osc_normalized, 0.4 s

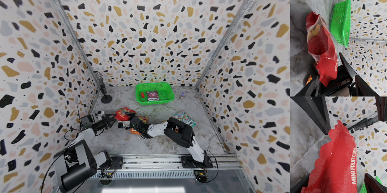R 303 212 87, 64 72 -28, 57 -19 80, 81. L 278 282 134, 65 -71 -27, 20 -18 96, 59. Camera -57 64 791, 64 -2 -77, -1 -100 2

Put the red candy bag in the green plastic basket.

[0.000, 0.001, 0.004, 0.007, 0.000, 0.006, 0.58, -0.001, -0.001, -0.003, -0.001, 0.006, -0.001, -0.26]
